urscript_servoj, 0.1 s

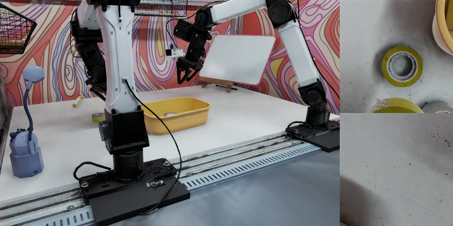R joints 30 118 101 -54 0 0, 411 -64 118, 30 17 -94, 50 -87 0, 58. L joints 1 94 65 -50 21 63, 327 247 92, 18 -36 -92, -90 -44 0, 48. Camera -461 437 320, 85 -42 -32, -45 -89 0
servoj([0.5270, 2.0509, 1.7625, -0.9385, -0.0061, -0.0023]) # right
rq_move(95) # right
servoj([0.0149, 1.6391, 1.1310, -0.8698, 0.3706, 1.1043]) # left
rq_move(123) # left

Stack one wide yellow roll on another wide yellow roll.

rq_move(99) # right
servoj([0.0189, 1.6365, 1.1358, -0.8773, 0.4045, 1.1133]) # left
rq_move(153) # left
